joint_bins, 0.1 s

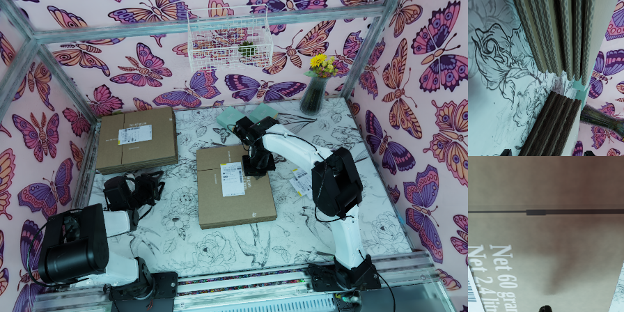R joints 35 123 103 -72 -3 32, 325 -62 82, -7 4 -100, 6 -100 -4, 0. L joints 13 89 17 39 36 -75, 342 280 68, 79 -42 -44, 44 -11 89, 48. Camera -82 12 876, 53 0 -85, -4 -100 -3

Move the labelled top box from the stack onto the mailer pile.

123 125 124 129 128 123 0 128 137 129 135 142 133 130
